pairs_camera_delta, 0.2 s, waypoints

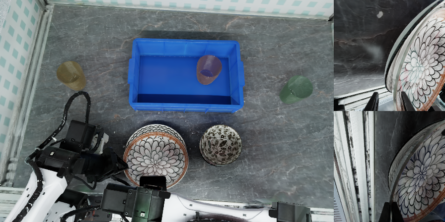R -34 225 705, 0 14 99, -1 -99 14, 3. L -139 173 756, 55 28 78, 78 -50 -37, 25. Camera 846, 1 -29 -96

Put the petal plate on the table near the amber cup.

R: position x=+0 y=+0 z=+0 rotation rx=+0.0 ry=+0.1 rz=+0.0 grip=-3 | L: position x=+5 y=-7 z=+6 rotation rx=+1.6 ry=-0.2 rz=-1.1 grip=-1
